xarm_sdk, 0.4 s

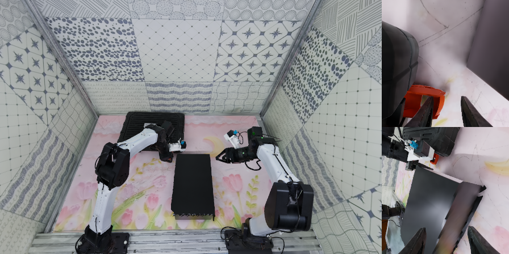R 306 -207 173, 19 72 -67, 32 -69 -65, 49. L 387 49 34, -4 -23 -97, -97 -22 9, 34. Camera -89 -39 894, 63 -3 -78, -3 -100 2
right.set_servo_cartesian([305.7, -207.4, 172.6, -135.7, -21.2, 5.5])
right.set_gripper_position(482)
left.set_servo_cartesian([386.7, 49.5, 33.9, 174.7, -12.4, -76.3])
left.set_gripper_position(330)

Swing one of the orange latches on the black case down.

right.set_servo_cartesian([305.5, -207.4, 172.5, -135.7, -21.1, 5.5])
right.set_gripper_position(492)
left.set_servo_cartesian([389.1, 84.1, 82.0, 177.1, -10.7, -82.8])
left.set_gripper_position(333)
